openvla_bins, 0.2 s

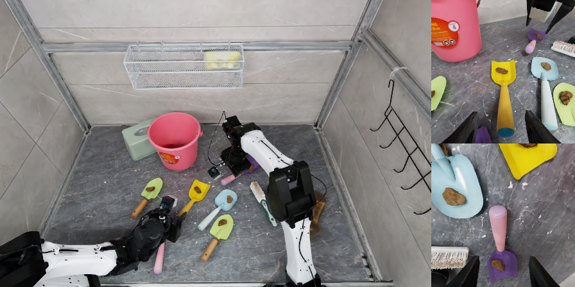R 64 100 955, -13 54 83, -57 -72 39, 50. L -132 235 842, 39 -36 85, 90 33 -27, 51. Camera 888, -1 -65 -76

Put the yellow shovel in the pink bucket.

129 128 128 128 128 127 142 128 128 128 128 128 128 142
